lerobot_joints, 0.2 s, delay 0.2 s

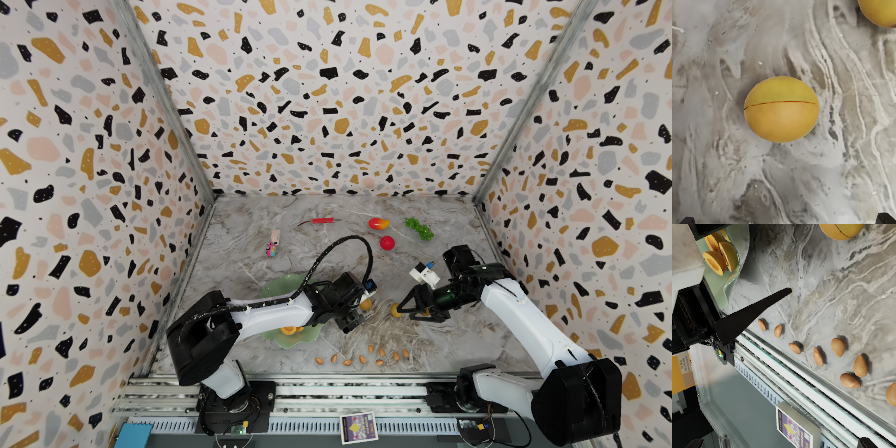R joints 11 68 51 -67 -50 11, 166 -145 165, -7 76 -65, 3 -65 -76, 65. L joints -56 90 52 -21 -4 5, 218 -1 71, 35 -39 -85, -85 -52 -11, 77. Camera -137 54 876, 65 -1 -76, 0 -100 1
{"right_j1.pos": 10.8, "right_j2.pos": 68.5, "right_j3.pos": 51.3, "right_j4.pos": -66.7, "right_j5.pos": -49.9, "right_j6.pos": 11.1, "right_grip.pos": 70, "left_j1.pos": -56.4, "left_j2.pos": 90.5, "left_j3.pos": 52.2, "left_j4.pos": -20.8, "left_j5.pos": -4.2, "left_j6.pos": 5.4, "left_grip.pos": 84}

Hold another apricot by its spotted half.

{"right_j1.pos": 10.7, "right_j2.pos": 68.6, "right_j3.pos": 51.4, "right_j4.pos": -67.0, "right_j5.pos": -50.4, "right_j6.pos": 10.8, "right_grip.pos": 71, "left_j1.pos": -57.0, "left_j2.pos": 90.8, "left_j3.pos": 53.4, "left_j4.pos": -19.1, "left_j5.pos": -4.9, "left_j6.pos": 5.1, "left_grip.pos": 85}
